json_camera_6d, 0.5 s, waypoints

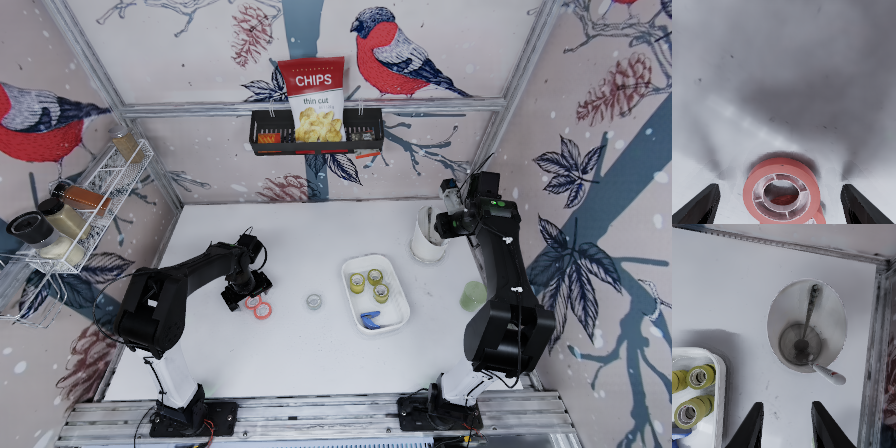R 299 7 836, -12 11 99, 98 -17 14, 32. L -261 235 934, 1 65 76, 79 -47 39, 82. Camera 886, -1 -64 -77
{"right": {"position": [0.299, 0.007, 0.836], "rotation": [-0.186, -0.979, 0.087, 0.975, -0.173, 0.139], "gripper": 0.032}, "left": {"position": [-0.261, 0.235, 0.934], "rotation": [-0.612, -0.596, 0.520, 0.791, -0.470, 0.392], "gripper": 0.082}}

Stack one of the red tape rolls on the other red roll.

{"right": {"position": [0.299, 0.007, 0.836], "rotation": [-0.187, -0.978, 0.088, 0.975, -0.174, 0.139], "gripper": 0.032}, "left": {"position": [-0.261, 0.236, 0.934], "rotation": [-0.611, -0.597, 0.521, 0.792, -0.469, 0.391], "gripper": 0.038}}
